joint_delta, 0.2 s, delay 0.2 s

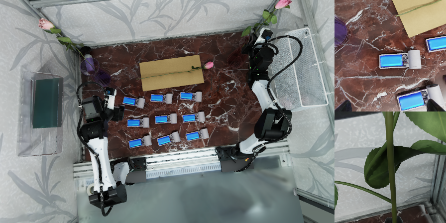R joints -10 108 75 25 -1 7, 572 -404 258, 98 -15 -16, -17 -98 -12, 4. L joints 8 71 67 -56 15 23, 307 302 223, 52 -19 -83, -33 -94 1, 78. Camera 108 72 1103, 16 -2 -99, -11 -99 0

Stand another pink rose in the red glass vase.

R500500500501500500530 L468508493519475495501
